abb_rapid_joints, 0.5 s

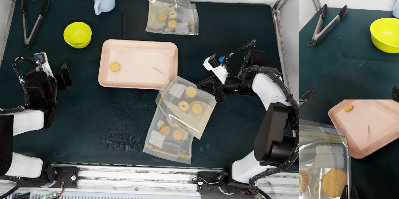R joints -9 99 58 -44 -58 -59, 317 -208 104, 17 83 -53, 84 -41 -37, 2. L joints -2 90 21 43 -12 -4, 379 333 74, 88 20 -43, 21 -98 -2, 94. Camera -23 -38 918, 33 1 -94, 3 -100 0
T_ROB_R: MoveAbsJ [-8.7,99.0,58.2,-44.4,-57.8,-58.7], vmax, fine, tool0;
T_ROB_R: g_MoveTo 2.2;
T_ROB_L: MoveAbsJ [-1.9,90.2,21.1,43.3,-12.3,-4.0], vmax, fine, tool0;
T_ROB_L: g_MoveTo 93.6;

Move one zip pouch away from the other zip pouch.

T_ROB_R: MoveAbsJ [-16.3,99.3,57.5,-28.5,-52.8,-45.5], vmax, fine, tool0;
T_ROB_R: g_MoveTo 0.0;
